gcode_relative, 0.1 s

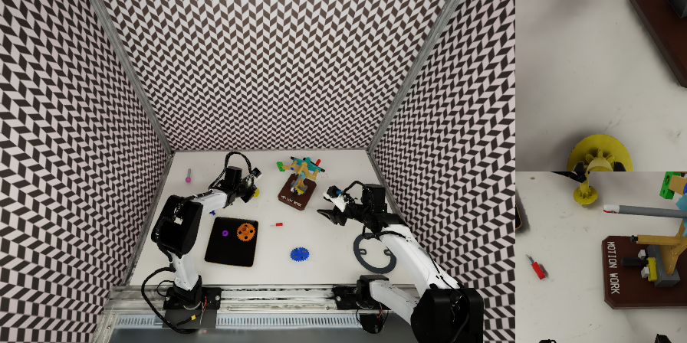R 284 -184 171, 52 68 -52, 83 -53 13, 56. L 430 91 80, 56 -52 -65, -75 -64 -14, 17. Camera -120 56 881, 63 1 -78, 0 -100 -2

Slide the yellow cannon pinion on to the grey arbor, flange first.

T1 G91 G1 X5.2 Y8.4 Z-0.1 A-1.5 B-2.4 C-0.4 S56.3
T2 G91 G1 X-6.0 Y-5.5 Z1.5 A0.4 B-2.9 C-2.9 S0.0
